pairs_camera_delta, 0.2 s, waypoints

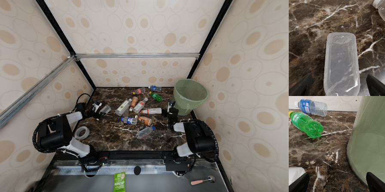R 237 130 843, 11 -37 92, 99 1 -11, 95. L -418 154 840, 37 0 93, 86 39 -34, 89. Camera 799, 1 -64 -77

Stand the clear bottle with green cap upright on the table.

L: position x=+4 y=+12 z=+16 rotation rx=-0.7 ry=-1.4 rz=-0.2 grip=-1
